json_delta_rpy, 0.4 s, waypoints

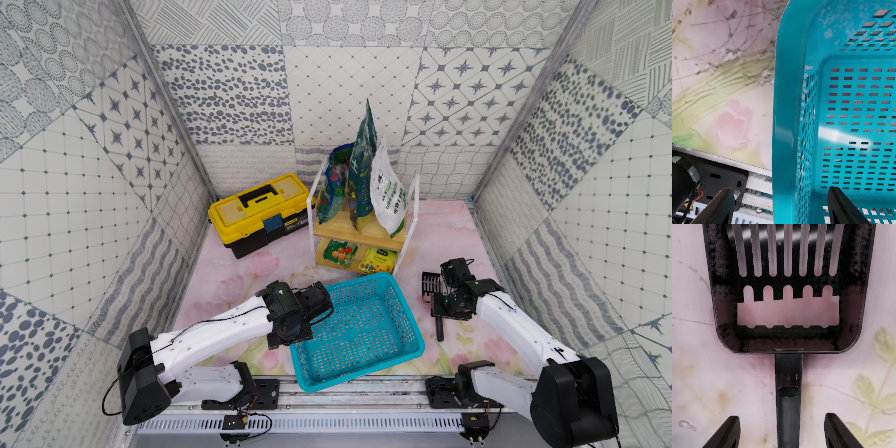R 211 -281 61, 21 -3 -98, -13 -99 0, 51. L 119 173 122, 11 10 -99, 27 -96 -7, 60. Camera -114 62 878, 63 -2 -77, -1 -100 2

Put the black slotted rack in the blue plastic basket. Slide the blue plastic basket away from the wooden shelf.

{"right": {"position": {"x": 2.0, "y": -4.0, "z": -28.0}, "rotation": {"roll": 0.1, "pitch": 0.7, "yaw": 0.0}, "grip": 0.54}, "left": {"position": {"x": 10.0, "y": -4.1, "z": -20.0}, "rotation": {"roll": -1.2, "pitch": -1.0, "yaw": 0.0}}}
